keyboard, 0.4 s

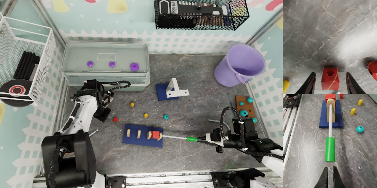R 326 672 64, -82 57 8, 10 0 100, 7. L -162 727 191, -1 100 0, 89 1 -46, 48. Camera 750, 6 91 40, 100 -7 0

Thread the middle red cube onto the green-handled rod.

R> x1
